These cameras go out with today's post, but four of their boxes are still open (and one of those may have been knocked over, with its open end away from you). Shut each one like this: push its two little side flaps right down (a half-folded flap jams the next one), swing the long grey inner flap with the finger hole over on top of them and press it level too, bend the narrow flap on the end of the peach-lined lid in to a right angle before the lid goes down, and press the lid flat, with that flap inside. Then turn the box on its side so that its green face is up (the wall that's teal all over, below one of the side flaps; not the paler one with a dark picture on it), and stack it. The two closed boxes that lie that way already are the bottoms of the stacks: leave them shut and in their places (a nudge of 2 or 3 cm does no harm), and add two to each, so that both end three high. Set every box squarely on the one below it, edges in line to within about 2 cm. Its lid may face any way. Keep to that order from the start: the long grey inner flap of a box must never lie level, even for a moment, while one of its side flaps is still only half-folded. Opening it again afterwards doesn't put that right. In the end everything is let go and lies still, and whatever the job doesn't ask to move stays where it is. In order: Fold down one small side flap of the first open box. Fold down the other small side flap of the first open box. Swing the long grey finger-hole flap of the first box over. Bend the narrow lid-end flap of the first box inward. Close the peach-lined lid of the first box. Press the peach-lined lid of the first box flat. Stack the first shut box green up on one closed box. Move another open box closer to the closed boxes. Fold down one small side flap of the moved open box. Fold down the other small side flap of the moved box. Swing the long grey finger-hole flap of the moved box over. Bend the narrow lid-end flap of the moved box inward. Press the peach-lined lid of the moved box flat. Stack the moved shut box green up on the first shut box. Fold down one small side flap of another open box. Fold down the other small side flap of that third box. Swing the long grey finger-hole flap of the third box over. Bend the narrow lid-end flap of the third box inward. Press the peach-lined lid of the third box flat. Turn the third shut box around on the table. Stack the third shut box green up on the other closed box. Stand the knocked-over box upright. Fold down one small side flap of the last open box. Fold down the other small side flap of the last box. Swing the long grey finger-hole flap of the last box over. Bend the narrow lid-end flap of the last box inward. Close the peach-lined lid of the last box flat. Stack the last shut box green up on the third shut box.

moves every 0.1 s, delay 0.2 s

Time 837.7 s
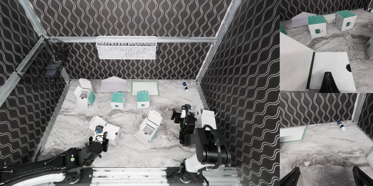C551 R571701373506527596600506492093 L454690331529542586595497470000

L500482505486495480500
L501474509487495476500
L503470511488496474500
L500473513488497474500
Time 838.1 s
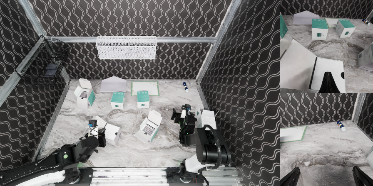C551 R571701373506527596600506492093 L452683332529545585595478479000

L499476514489499474500
L496476518490501474500
L494475521492503473500
L492477525494505474500
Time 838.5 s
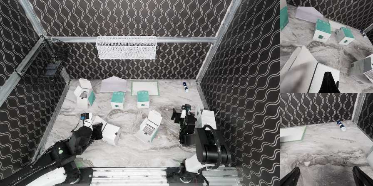C551 R571701373506527596600506492093 L447678338530547583589455493000

L492477526496507475500
L499477523499509479500
L497478522502509483500
L493477523505507485500
